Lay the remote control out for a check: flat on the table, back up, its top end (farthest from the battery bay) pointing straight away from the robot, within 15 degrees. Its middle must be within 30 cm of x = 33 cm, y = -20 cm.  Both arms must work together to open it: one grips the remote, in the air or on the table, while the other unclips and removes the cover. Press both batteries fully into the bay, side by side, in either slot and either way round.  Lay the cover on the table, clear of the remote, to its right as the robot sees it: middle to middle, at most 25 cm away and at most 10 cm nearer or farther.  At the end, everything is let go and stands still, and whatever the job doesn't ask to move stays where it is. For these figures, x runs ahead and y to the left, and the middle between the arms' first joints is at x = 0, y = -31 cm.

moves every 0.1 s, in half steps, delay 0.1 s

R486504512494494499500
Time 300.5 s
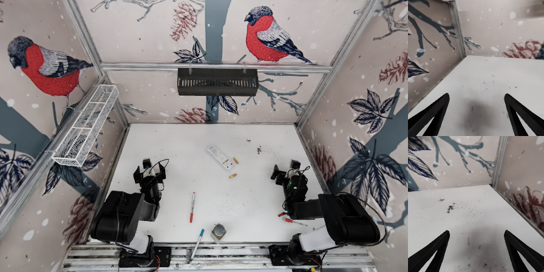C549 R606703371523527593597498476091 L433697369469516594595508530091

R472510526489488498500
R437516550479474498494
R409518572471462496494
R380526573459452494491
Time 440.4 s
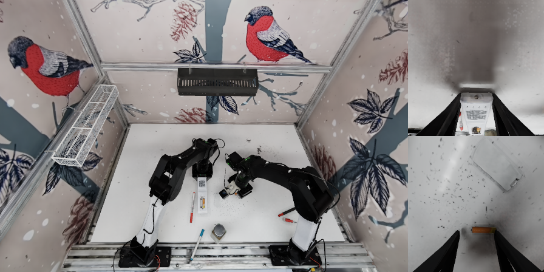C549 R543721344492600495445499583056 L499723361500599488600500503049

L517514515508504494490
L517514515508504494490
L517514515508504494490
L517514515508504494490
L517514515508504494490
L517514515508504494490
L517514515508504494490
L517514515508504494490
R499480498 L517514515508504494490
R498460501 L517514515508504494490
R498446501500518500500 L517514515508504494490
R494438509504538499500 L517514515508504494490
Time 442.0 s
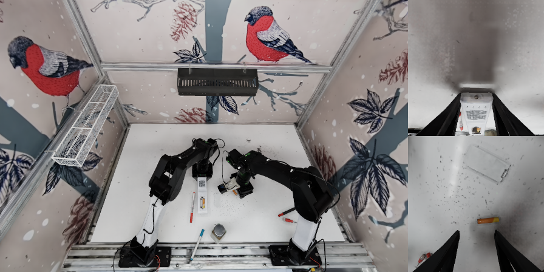C549 R545716343496599490470509595056 L499723361500599488600500503049

R494472519514600495500 L517514515508504494490
R490472521515602494500 L517514515508504494490
R489472520515602494500 L517514515508504494490
R489472520517602496500 L517514515508504494490
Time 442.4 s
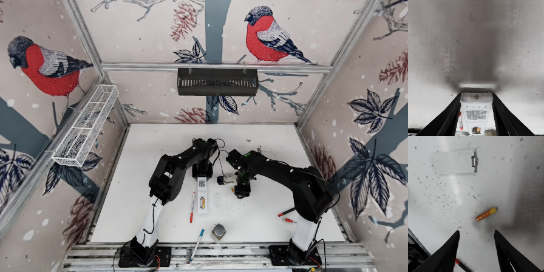C549 R546716342500600491516509598056 L499723361500599488600500503049

R489472522519602496505 L517514515508504494490
R487472523519602496505 L517514515508504494490
R487472523519602496500 L517514515508504494490
R487472523521602498500 L517514515508504494490
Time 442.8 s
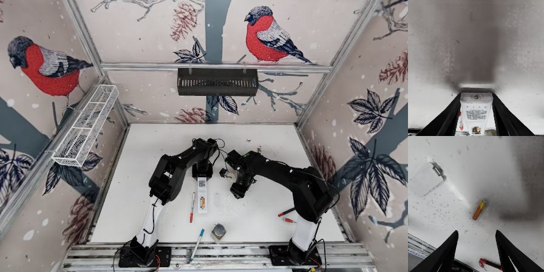C549 R547716342503600492560505580061 L499723361500599488600500503049

R488472525522602497500 L517514515508504494490
R486472526523602499500 L517514515508504494490
R485472525523602499500 L517514515508504494490
R485472525523602499500 L517514515508504494490
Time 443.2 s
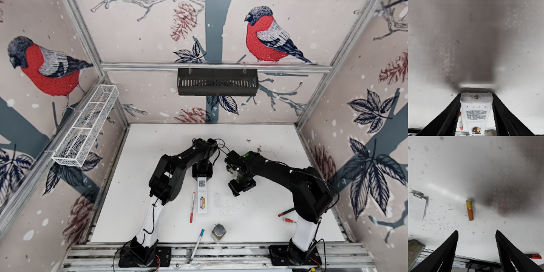C549 R547716342506600492590498543061 L499723361500599488600500503049

R486472526526604499500 L517514515508504494490
R486472526526604499500 L517514515508504494490
R488474528526604499500 L517514515508504494490
R488474528527602501500 L517514515508504494490
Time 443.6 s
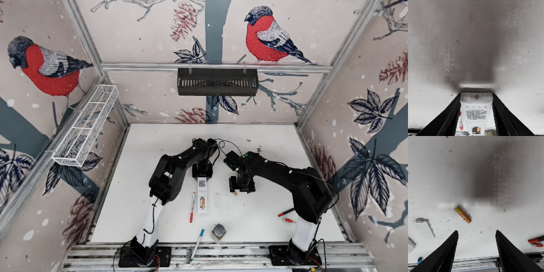C549 R547715341509599493600491496061 L499723361500599488600500503049

R488474528529602500500 L517514515508504494490
R488474528529602500500 L517514515508504494490
R488474528529600500500 L517514515508504494490
R489474527530598501500 L517514515508504494490
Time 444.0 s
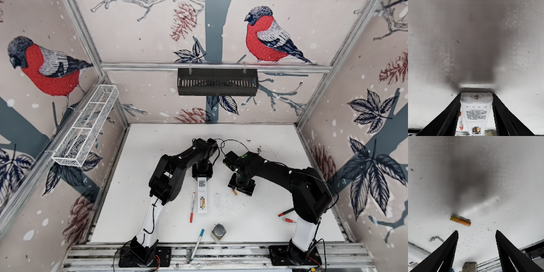C549 R547715342511599494586488451061 L499723361500599488600500503049

R489476527527582501500 L517514515508504494490
R491476526526566502500 L517514515508504494490
R491476526524542503500 L517514515508504494490
R488478525521526502500 L517514515508504494490
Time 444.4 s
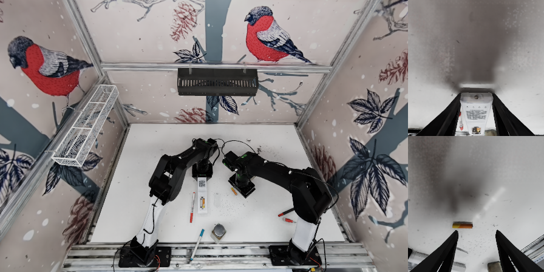C549 R547715342512599495562489422061 L499723361500599488600500503049

R488478525519514504500 L517514515508504494490
R488478525519508504500 L517514515508504494490
R488478525519504504500 L517514515508504494490
R488478525519502504500 L517514515508504494490
